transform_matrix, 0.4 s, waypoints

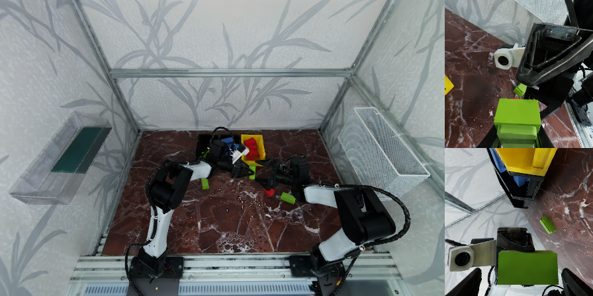R 353 -107 142, 46 84 -28, -51 0 -86, 81. L 360 -75 132, -13 -96 -24, -86 -1 51, 31. Camera -122 55 884, 64 0 -77, -1 -100 0
right matrix: 0.722 -0.514 0.463 0.353 -0.541 -0.003 0.841 -0.107 -0.431 -0.858 -0.280 0.142; gripper: 0.081
left matrix: 0.490 -0.862 -0.129 0.360 -0.270 -0.010 -0.963 -0.075 0.829 0.507 -0.237 0.132; gripper: 0.031

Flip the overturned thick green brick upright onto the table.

right matrix: 0.733 -0.554 0.395 0.324 -0.588 -0.222 0.778 -0.148 -0.343 -0.802 -0.488 0.130; gripper: 0.082
left matrix: 0.209 -0.976 -0.059 0.339 -0.539 -0.064 -0.840 -0.041 0.816 0.207 -0.540 0.115; gripper: 0.019
